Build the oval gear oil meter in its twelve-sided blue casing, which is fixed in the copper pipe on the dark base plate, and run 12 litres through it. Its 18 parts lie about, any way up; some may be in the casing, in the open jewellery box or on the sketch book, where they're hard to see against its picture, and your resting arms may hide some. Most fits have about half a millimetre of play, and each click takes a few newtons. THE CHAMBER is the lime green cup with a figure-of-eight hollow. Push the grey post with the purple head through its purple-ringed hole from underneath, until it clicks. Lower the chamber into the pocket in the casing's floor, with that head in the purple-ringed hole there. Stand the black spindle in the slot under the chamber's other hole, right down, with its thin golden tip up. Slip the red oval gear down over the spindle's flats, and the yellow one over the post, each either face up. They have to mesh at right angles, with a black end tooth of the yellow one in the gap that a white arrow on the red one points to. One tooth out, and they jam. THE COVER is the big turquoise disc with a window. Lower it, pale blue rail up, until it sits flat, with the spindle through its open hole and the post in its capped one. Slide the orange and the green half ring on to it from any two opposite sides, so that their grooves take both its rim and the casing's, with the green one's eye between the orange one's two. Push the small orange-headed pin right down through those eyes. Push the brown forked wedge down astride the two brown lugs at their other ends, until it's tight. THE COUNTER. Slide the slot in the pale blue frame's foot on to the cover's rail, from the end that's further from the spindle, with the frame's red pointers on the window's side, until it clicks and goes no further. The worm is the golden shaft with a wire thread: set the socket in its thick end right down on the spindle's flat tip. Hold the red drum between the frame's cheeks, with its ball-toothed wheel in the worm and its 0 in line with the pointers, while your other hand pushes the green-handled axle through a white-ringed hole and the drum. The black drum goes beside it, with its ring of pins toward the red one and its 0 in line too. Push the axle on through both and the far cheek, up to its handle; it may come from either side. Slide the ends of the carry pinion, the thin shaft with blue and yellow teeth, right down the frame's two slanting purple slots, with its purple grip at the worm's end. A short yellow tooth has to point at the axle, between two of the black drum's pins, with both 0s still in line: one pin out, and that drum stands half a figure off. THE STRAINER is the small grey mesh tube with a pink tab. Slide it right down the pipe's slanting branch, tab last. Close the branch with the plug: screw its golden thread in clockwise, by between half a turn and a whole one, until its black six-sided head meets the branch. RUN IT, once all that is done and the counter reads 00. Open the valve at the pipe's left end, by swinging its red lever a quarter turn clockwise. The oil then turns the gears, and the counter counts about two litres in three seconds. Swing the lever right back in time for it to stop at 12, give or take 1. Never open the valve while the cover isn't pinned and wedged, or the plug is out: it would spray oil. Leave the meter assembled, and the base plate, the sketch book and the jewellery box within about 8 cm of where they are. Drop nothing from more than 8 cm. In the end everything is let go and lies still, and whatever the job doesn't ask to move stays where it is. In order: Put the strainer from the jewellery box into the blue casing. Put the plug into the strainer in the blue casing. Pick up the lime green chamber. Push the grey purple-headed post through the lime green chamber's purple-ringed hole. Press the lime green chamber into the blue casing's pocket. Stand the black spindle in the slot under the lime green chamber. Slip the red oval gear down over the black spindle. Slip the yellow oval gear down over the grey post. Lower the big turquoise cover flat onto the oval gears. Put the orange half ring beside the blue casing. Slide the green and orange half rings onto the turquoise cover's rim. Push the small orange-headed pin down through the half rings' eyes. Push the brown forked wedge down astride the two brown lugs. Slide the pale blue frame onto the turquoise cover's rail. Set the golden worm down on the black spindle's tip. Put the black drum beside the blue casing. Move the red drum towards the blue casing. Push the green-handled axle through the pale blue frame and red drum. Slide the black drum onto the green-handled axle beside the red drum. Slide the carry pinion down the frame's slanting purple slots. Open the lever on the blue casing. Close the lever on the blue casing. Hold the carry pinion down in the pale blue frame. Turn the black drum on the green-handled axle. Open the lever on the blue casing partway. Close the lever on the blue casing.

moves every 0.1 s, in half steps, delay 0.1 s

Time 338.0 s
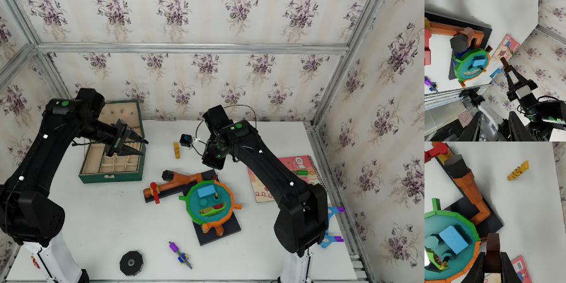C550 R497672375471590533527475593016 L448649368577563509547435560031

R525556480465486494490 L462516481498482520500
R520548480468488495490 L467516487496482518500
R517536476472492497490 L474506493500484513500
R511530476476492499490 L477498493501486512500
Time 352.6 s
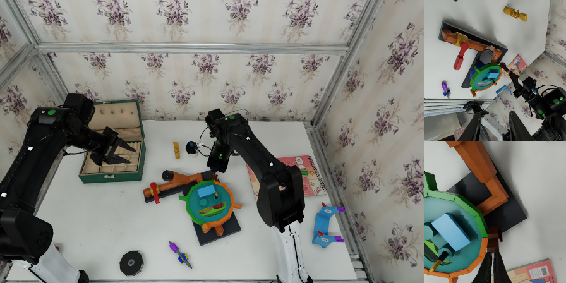C550 R502688374480598504526501597001 L439653364562576518547446570031

R510502503502502493500
R507502502501502494500
R504500502
hold
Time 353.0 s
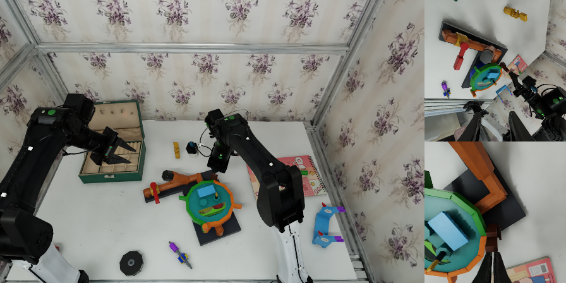C550 R503689374483598505527500596001 L439653364562576518547446570031

hold
R500494500
R499494498
R498494501
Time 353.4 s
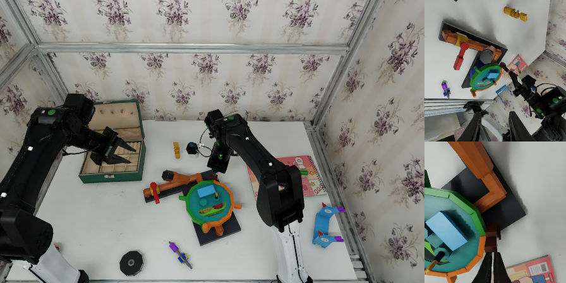C550 R503689374484599505528500596001 L439653364562576518547446570031

R498496501
hold
hold
hold
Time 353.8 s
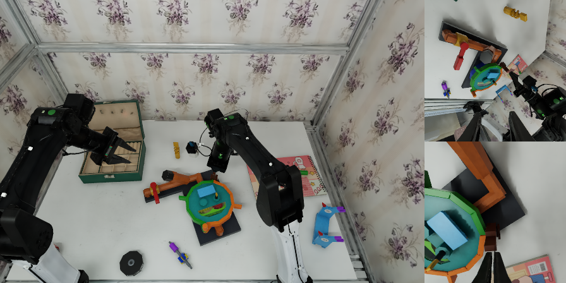C550 R503688374484599505528500596001 L439653364562576518547446570031

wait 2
R500504500
R500506500
R500510500
R500514500
R499518498
R499520498
R498520501
R498518501
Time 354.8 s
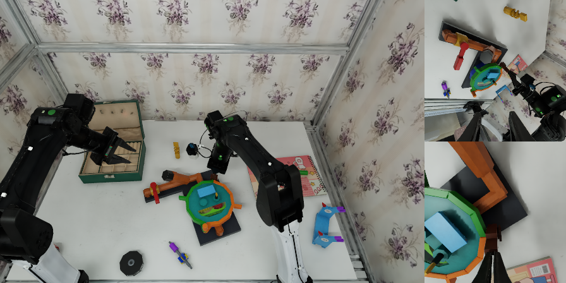C550 R503691374484599504528501596001 L439653364562576518547446570031

R499520498500500500500
R502526493496500498500
R506532488493500495500
R507536487491500495500
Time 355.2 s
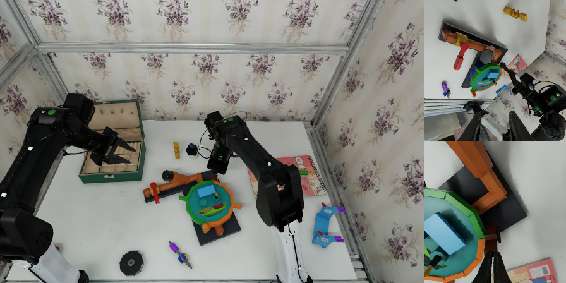C550 R503691374484599504528500596001 L439653364562576518547446570031

R509544485489500493500
R510550484488500491500
R512558483485500491500
R512562480484500490500
R514566479484500490500
R514572479483500488500
R516578478480500488500
R519582475478500484500
R519586475478500484500
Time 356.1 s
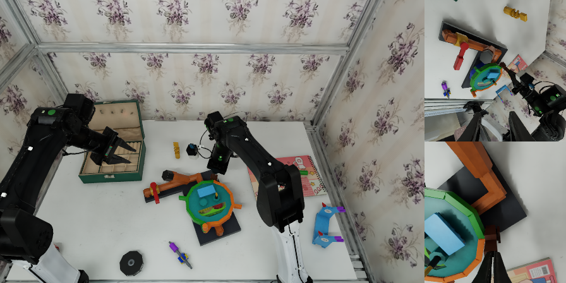C550 R503691374484599505528500596001 L439653364562576518547446570031

R519586475478500484500
R519586475478500484500
R519586475478500484500
R519586475478500484500
R519586475478500484500
R519586475478500484500
R519586475478500484500
R519586475478500484500
R514558482483500488500
R510528487489500493500
R505500493495500497500
R500474500501500502500
R502464499
R504456499
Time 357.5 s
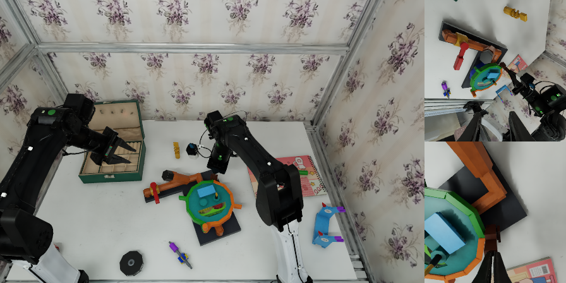C550 R503690375484599504528500596001 L439653364562576518547446570031

R507456489501516502500
R510462480498532501500
R516462475498544501500
R519452472501552502500
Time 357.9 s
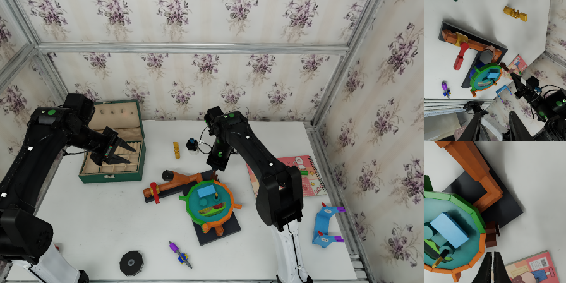C550 R503686374484599505535501594001 L439653364562576518547446570031

R525442470504556502531
R527442473506558501531
R533446474506558501516
R537454476504560502500
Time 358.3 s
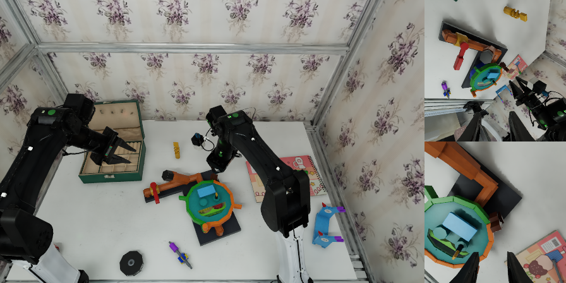C550 R506681371486599509558501582032 L439653364562576518547446570031

R540458474504560502500
R541456475504560502500
R544456475504560502500
R544456475505560503500
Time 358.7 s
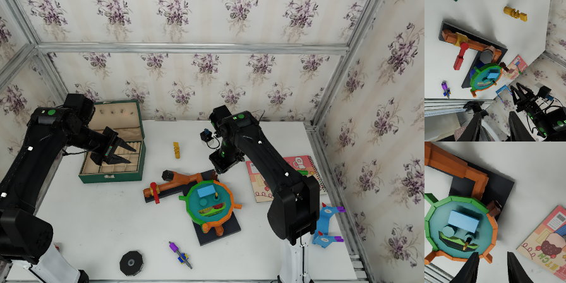C550 R510676367489599512577501563032 L439653364562576518547446570031

R547460473504560502500
R551462475504562502500
R554462475505562503500
R557466473504562505500
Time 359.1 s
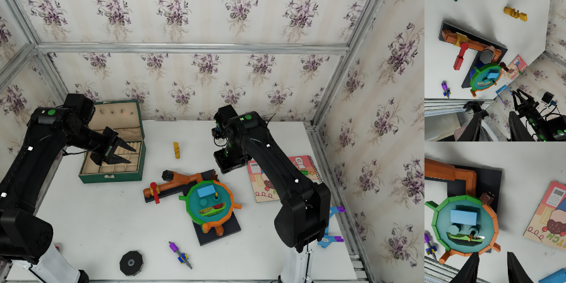C550 R514672363491599514591503540032 L439653364562576518547446570031

R559468472504560505500
R559468472505560503500
R557472473504558502500
R551476475504552502500
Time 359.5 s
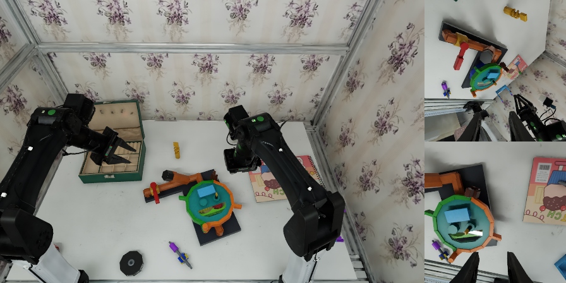C550 R521669360493599516599505513032 L439653364562576518547446570031

R547478479504544502500
R536484484504532499500
R533484487504526499500
R531486488504522499500
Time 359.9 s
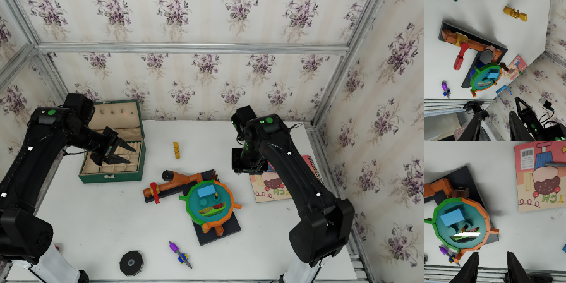C550 R526667357495599516600506494032 L439653364562576518547446570031

R535486486504522499500
R535484486507522499500
R533484484507522499500
R532484485507522499500
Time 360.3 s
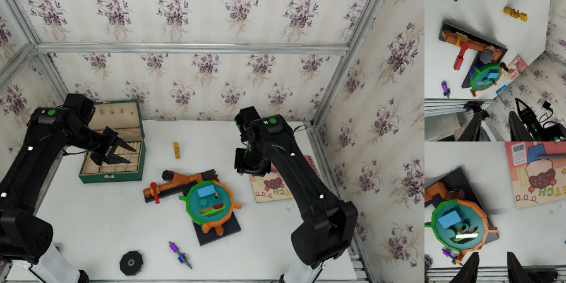C550 R528667356496599516599507485032 L439653364562576518547446570031

R527486489506518498500
R522488493506512498500
R519490495506508498500
R518490496506506498500
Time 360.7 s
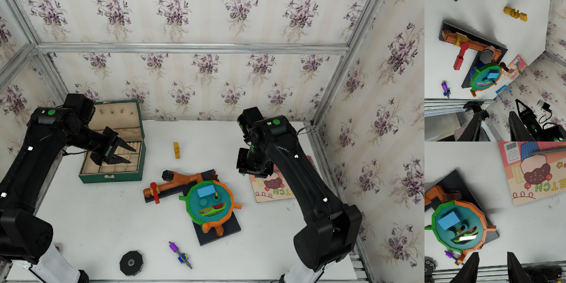C550 R530666355496599516597507479032 L439653364562576518547446570031

R518490496506504498500
R516490495506504498500
R515490496506504498500
R509492498
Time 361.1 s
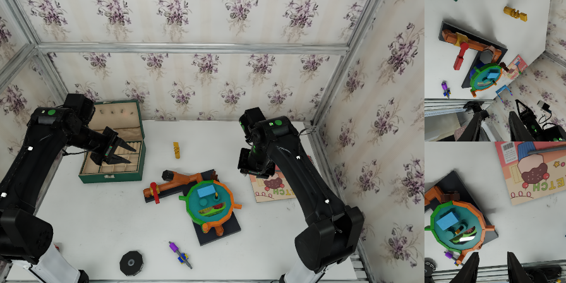C550 R531665354497599517597507477032 L439653364562576518547446570031

R506498501
R501502502
hold
hold
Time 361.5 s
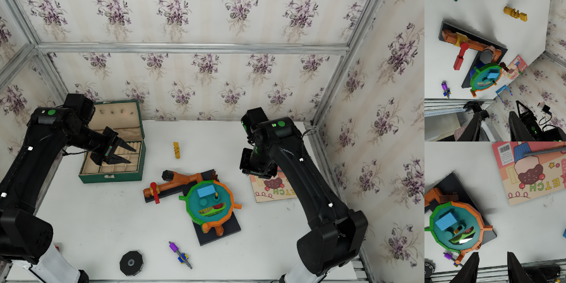C550 R532664354498598518597506476032 L439653364562576518547446570031

hold
R515500493498514501500
R532498483498530504500
R547496473498544504500
R554492468499550506500
R554490468501552504500
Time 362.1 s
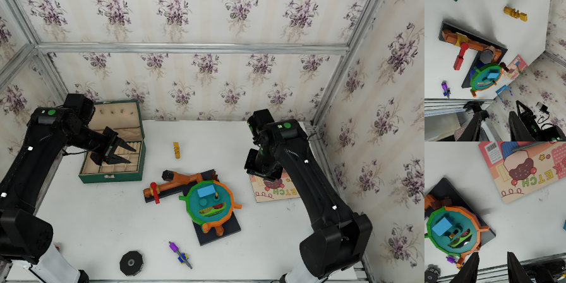C550 R537665352499598518592507462032 L439653364562576518547446570031

R555496467498554504500
R556502464495554504500
R556504464495554504500
R557506463495552504500
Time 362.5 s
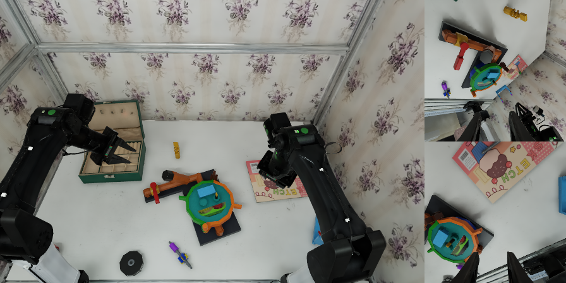C550 R547664347502599517578509439032 L439653364562576518547446570031

R559506462497552502500
R559510462497552502500
R559512462497552502500
R559516462497552502500
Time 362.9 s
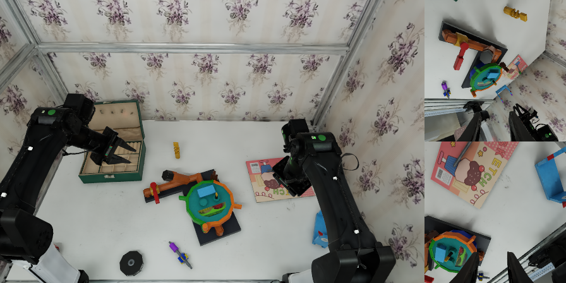C550 R557666342504599515558509419032 L439653364562576518547446570031

R557520463497552502500
R557524463496550501500
R558526467496550501500
R558530467497550500500
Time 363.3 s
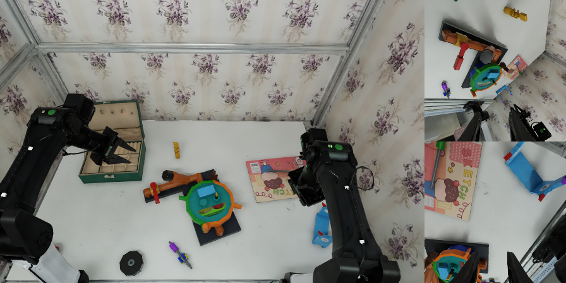C550 R566669335506599510533507406032 L439653364562576518547446570031

R558532467496550498500
R557536466498550497500
R557538468498550494500
R555546467498550494500
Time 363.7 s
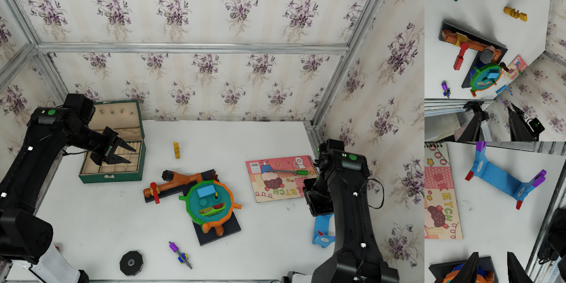C550 R576675328508600504506503400032 L439653364562576518547446570031

R554548468497548492500
R538534480499534493500
R532532485501528492500
R529528488501524492500
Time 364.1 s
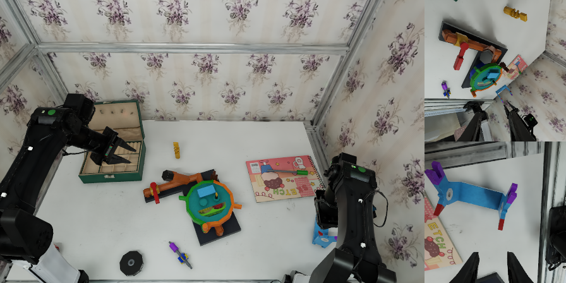C550 R583683323510599498482500402032 L439653364562576518547446570031

R528532483499524493500
R527526486499522493500
R519518492499516493500
R516514495499512493500
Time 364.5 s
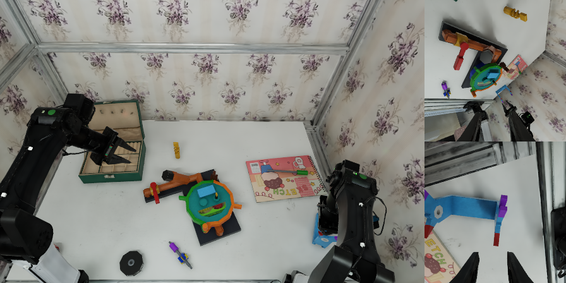C550 R587688320512599496471500404032 L439653364562576518547446570031

R513514495501510494500
R511516491499512496500
R511514491499510496500
R511514491498510494500
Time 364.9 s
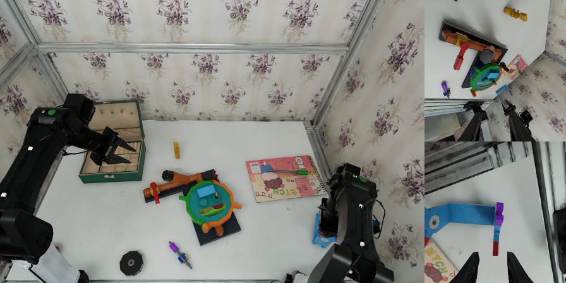C550 R588690319513599495465500406032 L439653364562576518547446570031

R511514491498510494500
R509508493499508496500
R508504497
R506500498
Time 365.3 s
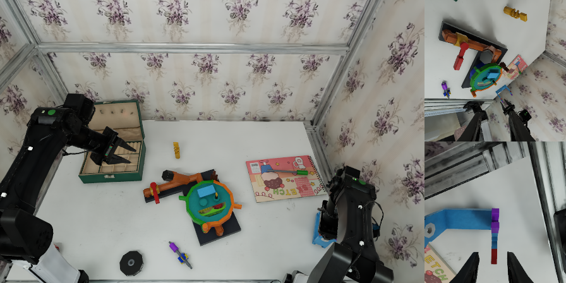C550 R589692318514599494461500408032 L439653364562576518547446570031

hold
R502500496
R502500496
R502500496
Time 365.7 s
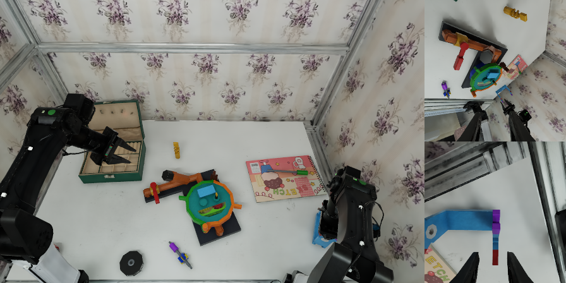C550 R589692318515599494461501408032 L439653364562576518547446570031

hold
hold
hold
hold
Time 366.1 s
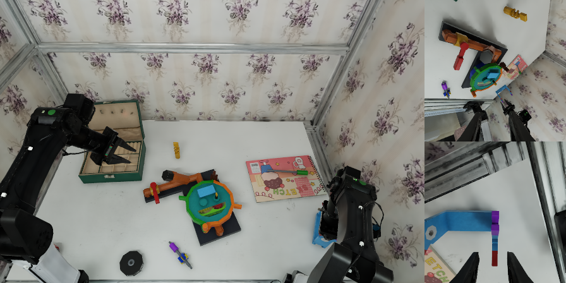C550 R590692318515599494461501408032 L439653364562576518547446570031

R502520499
R505536496
R506542498
R508536504500498497500
R509530508
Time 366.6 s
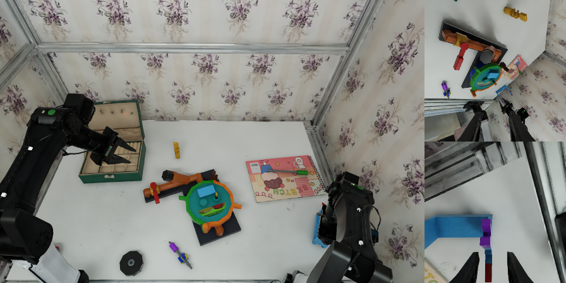C550 R590697316515599492459499409032 L439653364562576518547446570031

R509526508
R508524507
R508520507
R507520505
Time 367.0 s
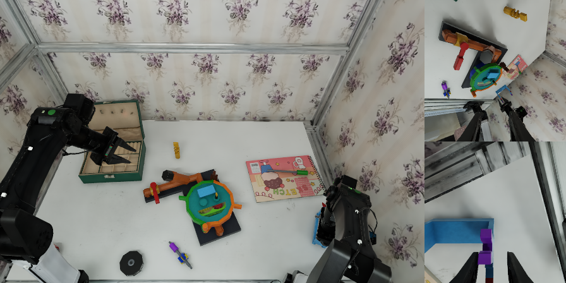C550 R590701316516598493459501409032 L439653364562576518547446570031

R505522503
R505522503498494501500
R504518502498494501500
R502512503498494501500
